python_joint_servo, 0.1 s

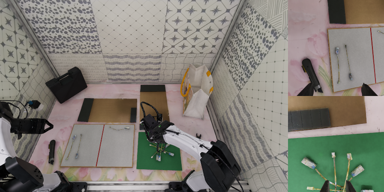R joints 41 81 52 -47 20 43, 244 -166 94, 37 -11 -92, -11 -99 8, 23. L joints 39 76 76 -79 27 40, 236 400 229, 42 -25 -87, -11 -97 22, 63. Camera -116 -79 896, 63 0 -77, 0 -100 0
right.servo_j([0.721, 1.419, 0.906, -0.821, 0.344, 0.757])
right.gripper.move(0.023)
left.servo_j([0.681, 1.322, 1.333, -1.377, 0.466, 0.697])
left.gripper.move(0.063)

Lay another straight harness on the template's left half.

right.servo_j([0.692, 1.393, 0.868, -0.804, 0.343, 0.842])
left.gripper.move(0.062)
